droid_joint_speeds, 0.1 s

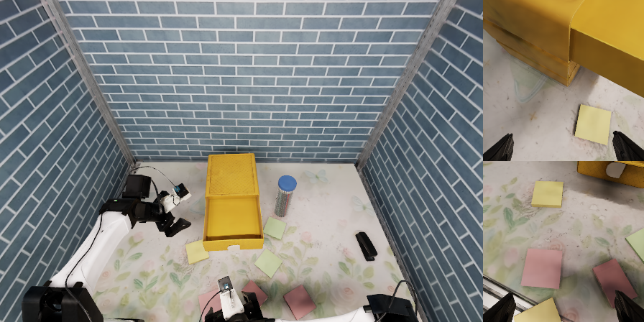R joints 93 91 62 -39 40 61, 91 40 129, 63 30 -72, 41 -91 -2, 93. L joints -1 83 68 -46 31 47, 342 214 187, 40 -52 -75, -82 -57 -4, 93. Camera -65 0 888, 68 1 -73, 2 -100 0

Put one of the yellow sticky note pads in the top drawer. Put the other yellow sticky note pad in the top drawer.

[0.00, 0.00, -0.02, 0.01, -0.32, -0.16, 0.00, 0.06, -0.03, -0.46, 0.21, 0.02, 0.26, 0.00]
